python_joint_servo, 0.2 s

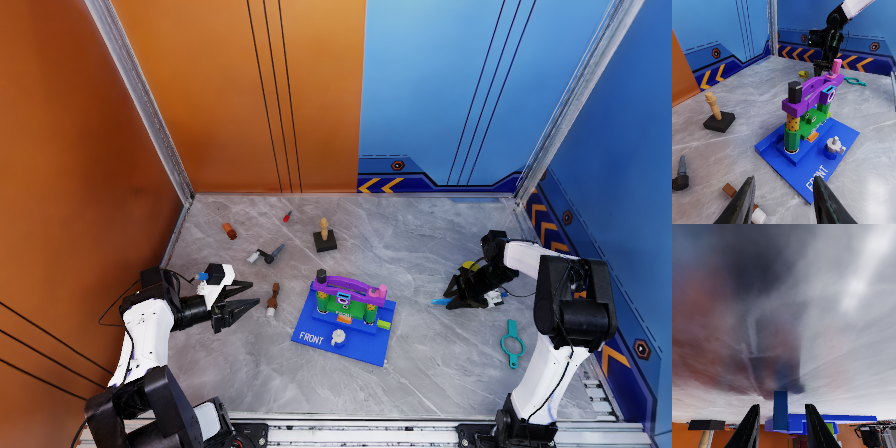R joints -5 112 69 -50 -31 84, 330 -250 23, 0 51 -86, -100 0 0, 30. L joints 27 71 46 -59 75 83, 245 244 205, 45 -86 -25, -88 -47 0, 44. Camera -135 49 872, 66 1 -75, 1 -100 -1
right.servo_j([-0.089, 1.960, 1.201, -0.879, -0.540, 1.462])
right.gripper.move(0.030)
left.servo_j([0.465, 1.246, 0.811, -1.025, 1.317, 1.443])
left.gripper.move(0.044)

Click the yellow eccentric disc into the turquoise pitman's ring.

right.servo_j([-0.121, 1.935, 1.262, -1.020, -0.523, 1.406])
